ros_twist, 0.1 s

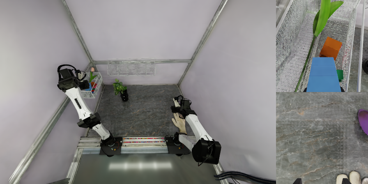R 288 -318 140, 63 6 -78, 9 -100 0, 49. L 365 491 406, 68 15 -72, 23 -97 2, 31. Camera -117 55 900, 63 0 -78, -1 -100 0

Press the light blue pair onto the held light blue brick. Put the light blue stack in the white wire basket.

right_twist: {linear: {x: 0.000, y: 0.000, z: 0.000}, angular: {x: 0.00, y: 0.00, z: 0.00}}
right_gripper: {position: 0.050}
left_twist: {linear: {x: 0.000, y: 0.000, z: 0.000}, angular: {x: 0.00, y: 0.00, z: 0.00}}
left_gripper: {position: 0.017}
